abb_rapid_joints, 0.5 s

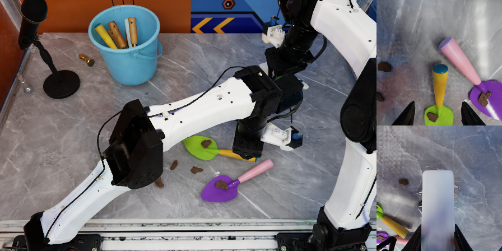R joints 9 114 106 -74 -1 -10, 406 -240 160, 14 4 -99, 32 -95 1, 32. L joints -63 145 141 -79 0 42, 238 -152 81, 7 -9 -99, -96 25 -9, 57. Camera -116 4 720, 55 -1 -84, -1 -100 0
T_ROB_R: MoveAbsJ [8.9,114.1,106.2,-74.2,-1.3,-10.1], vmax, fine, tool0;
T_ROB_R: g_MoveTo 31.9;
T_ROB_L: MoveAbsJ [-62.6,145.0,141.0,-79.0,0.3,42.0], vmax, fine, tool0;
T_ROB_L: g_MoveTo 57.1;

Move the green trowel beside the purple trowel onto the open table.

T_ROB_R: g_MoveTo 0.0;
T_ROB_L: MoveAbsJ [-62.6,144.0,134.2,-73.2,0.7,42.4], vmax, fine, tool0;
T_ROB_L: g_MoveTo 57.6;
